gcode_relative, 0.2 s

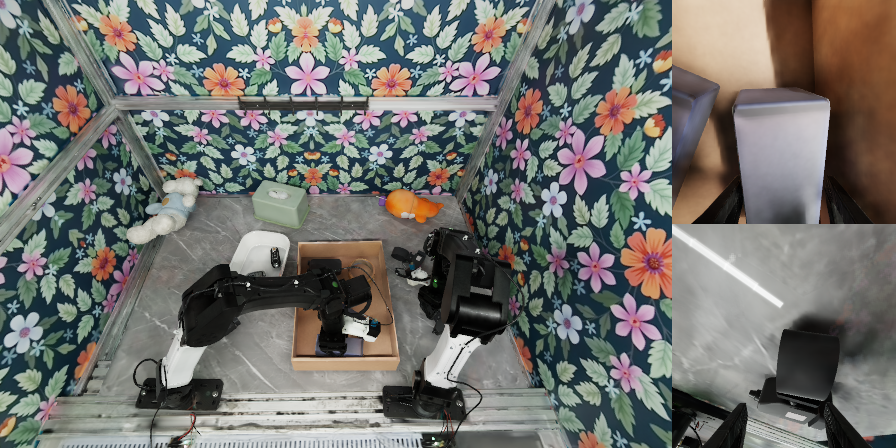R 225 -365 50, -32 -5 -95, 60 -79 -16, 55. L 118 -89 41, -28 -15 -95, -96 9 26, 59. Camera -157 -83 882, 64 1 -77, 3 -100 1

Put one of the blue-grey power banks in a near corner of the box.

T1 G91 G1 X0.5 Y-0.4 Z0.7 A-0.3 B0.2 C0.0 S55.0
T2 G91 G1 X0.0 Y0.0 Z0.0 A0.0 B0.0 C0.0 S59.9
